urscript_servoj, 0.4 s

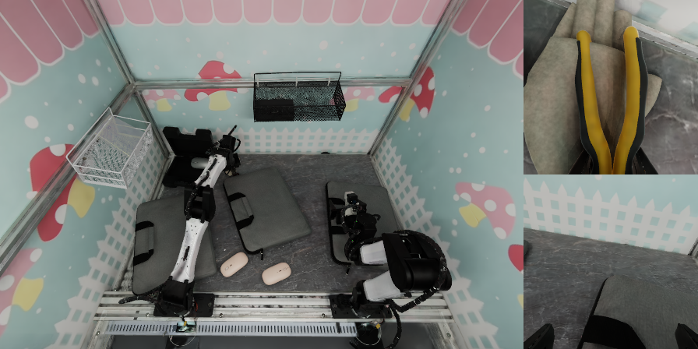R joints -2 88 11 67 -4 -8, 362 -298 119, 98 6 -17, 9 -99 14, 92. L joints -11 159 151 -50 -4 -27, 635 199 35, 53 -1 -85, 27 -94 18, 29. Camera -124 34 883, 63 1 -77, 1 -100 0
servoj([-0.0335, 1.5292, 0.1921, 1.1666, -0.0766, -0.1315]) # right
rq_move(0) # right
servoj([-0.1936, 2.7729, 2.6357, -0.8771, -0.0752, -0.4729]) # left
rq_move(175) # left

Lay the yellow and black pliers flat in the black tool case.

servoj([-0.2090, 2.6191, 2.4617, -0.7746, -0.1022, -0.5202]) # left
rq_move(255) # left
